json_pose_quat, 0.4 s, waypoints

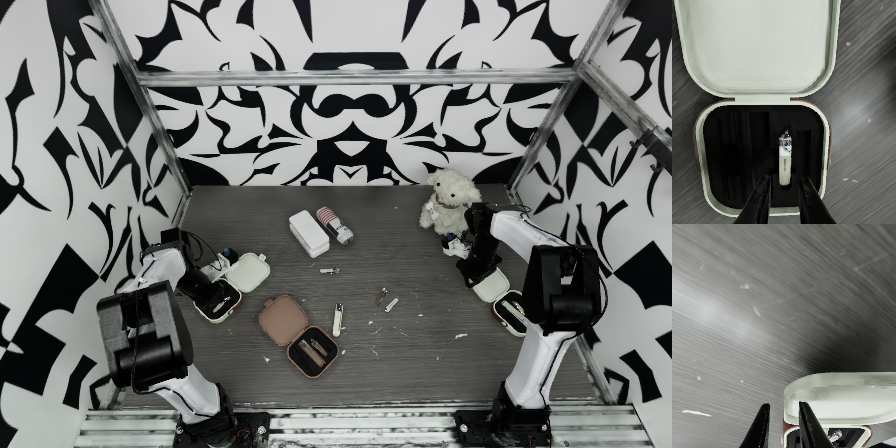R 343 -317 51, -11 -8 -99, 56 -83 0, 19. L 300 370 54, 16 -18 -97, -64 -77 4, 18. Camera -122 67 885, 63 -1 -78, -1 -100 1
{"right": {"position": [0.343, -0.317, 0.051], "rotation": [0.020, 0.954, 0.293, -0.065], "gripper": 0.019}, "left": {"position": [0.300, 0.370, 0.054], "rotation": [0.061, 0.935, -0.333, 0.105], "gripper": 0.018}}

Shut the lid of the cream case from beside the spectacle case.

{"right": {"position": [0.344, -0.317, 0.045], "rotation": [0.018, 0.955, 0.290, -0.064]}, "left": {"position": [0.300, 0.371, 0.054], "gripper": 0.017}}
